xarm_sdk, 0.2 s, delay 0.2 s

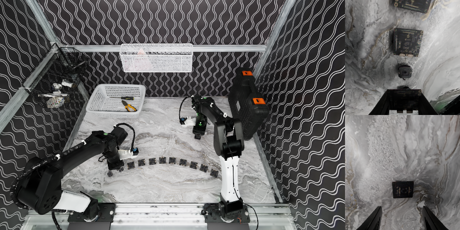R 411 -214 55, -2 -1 -100, 97 -26 -2, 56. L 204 219 68, -2 4 -100, -92 -40 0, 37. Camera -125 -62 879, 63 0 -78, 0 -100 0
right.set_servo_cartesian([411.0, -214.0, 55.2, -178.9, 1.1, 75.0])
right.set_gripper_position(517)
left.set_servo_cartesian([203.7, 218.6, 67.7, -180.0, 2.3, -66.3])
left.set_gripper_position(338)

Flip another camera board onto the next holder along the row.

right.set_servo_cartesian([425.0, -211.0, 41.3, -181.4, -0.1, 75.0])
right.set_gripper_position(521)
left.set_servo_cartesian([219.6, 209.8, 55.5, -177.5, -0.9, -66.1])
left.set_gripper_position(292)
